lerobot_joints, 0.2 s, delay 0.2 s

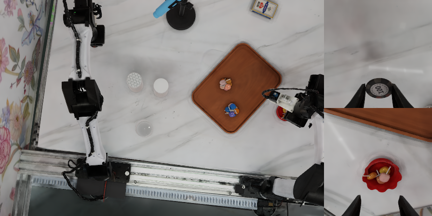R joints -9 95 67 -61 1 -78, 288 -347 83, 2 0 -100, 92 -38 2, 54. L joints 10 141 128 -77 1 4, 468 392 55, 0 0 -100, 12 -99 0, 39. Camera 131 116 1333, 9 0 -100, 11 -99 1
{"right_j1.pos": -9.4, "right_j2.pos": 95.1, "right_j3.pos": 66.8, "right_j4.pos": -60.9, "right_j5.pos": 0.7, "right_j6.pos": -77.8, "right_grip.pos": 58, "left_j1.pos": 10.4, "left_j2.pos": 141.5, "left_j3.pos": 128.3, "left_j4.pos": -77.4, "left_j5.pos": 0.8, "left_j6.pos": 3.6, "left_grip.pos": 41}

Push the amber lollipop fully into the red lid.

{"right_j1.pos": -7.1, "right_j2.pos": 96.3, "right_j3.pos": 62.3, "right_j4.pos": -55.8, "right_j5.pos": 0.8, "right_j6.pos": -81.1, "right_grip.pos": 58, "left_j1.pos": 10.4, "left_j2.pos": 141.5, "left_j3.pos": 128.3, "left_j4.pos": -77.4, "left_j5.pos": 0.8, "left_j6.pos": 3.6, "left_grip.pos": 33}
